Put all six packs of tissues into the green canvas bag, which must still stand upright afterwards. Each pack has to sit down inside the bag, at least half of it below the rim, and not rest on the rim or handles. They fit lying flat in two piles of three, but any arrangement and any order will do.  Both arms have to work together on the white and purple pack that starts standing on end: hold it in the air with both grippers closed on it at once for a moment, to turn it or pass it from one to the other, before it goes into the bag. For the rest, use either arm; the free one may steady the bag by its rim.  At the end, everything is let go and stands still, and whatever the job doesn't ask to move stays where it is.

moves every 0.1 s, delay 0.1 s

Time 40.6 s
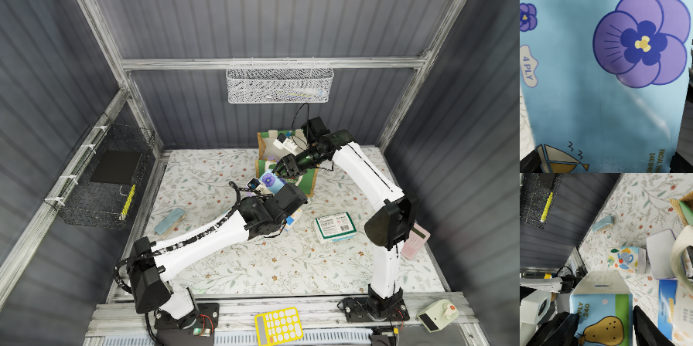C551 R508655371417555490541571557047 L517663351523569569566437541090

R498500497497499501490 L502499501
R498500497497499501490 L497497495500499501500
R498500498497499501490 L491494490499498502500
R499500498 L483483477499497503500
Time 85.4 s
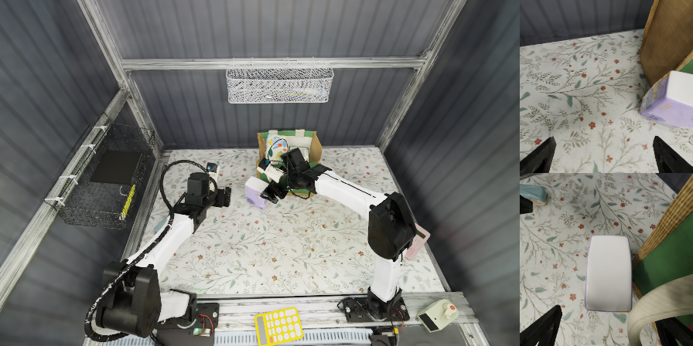C551 R504686382440574530548503588089 L457682378514558580598501482089

R520454475489519522500
R516454469480531535500
R506476470476532544500
R496493478477530549500
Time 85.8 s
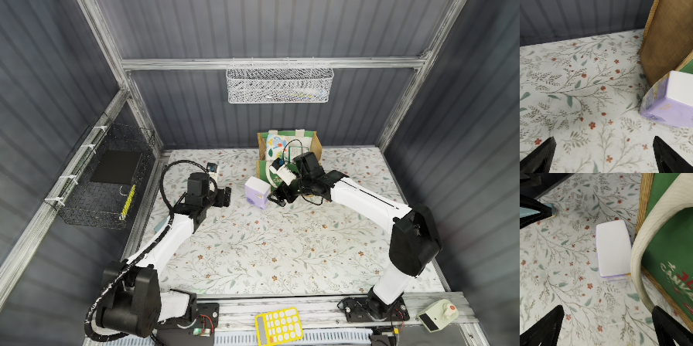C551 R513680370433567533563529572086 L457682378514558580598501482089

R491505497491522545500
R491505512506517540500
R489495526526510531500
R489493533539505524500
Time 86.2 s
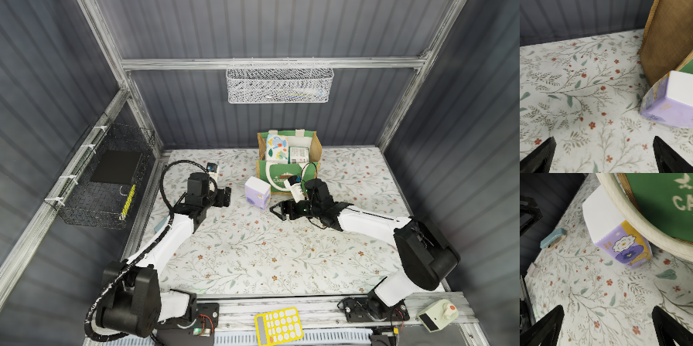C551 R513694365423552538564555554086 L457682378514558580598501482089

R490495535551499512500
R492495534560496503500
R492489532561494496500
R493485527557493493500
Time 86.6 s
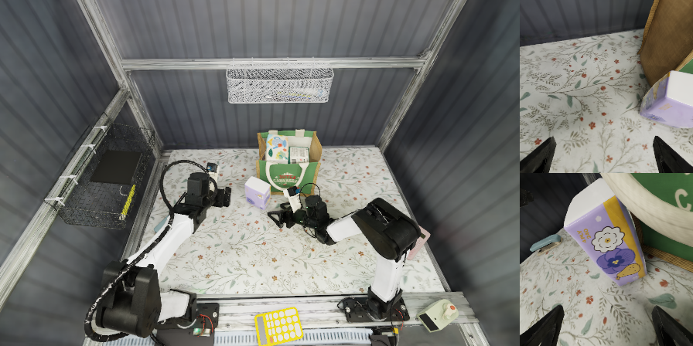C551 R511708371419533548558539572086 L457682378514558580598501482089

R495480522543495494500
R496480520531498497500
R496478516521499500500
R497481512514500502500
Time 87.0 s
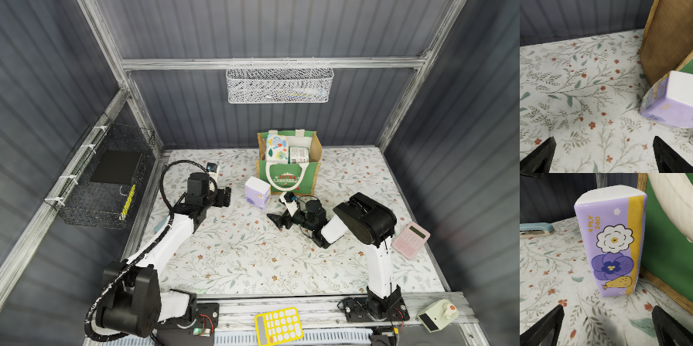C551 R510710375418522552555508583086 L457682378514558580598501482089

R498483509510500502500
R498485508508501503500
R497486507507501503500
R497487507506501503500
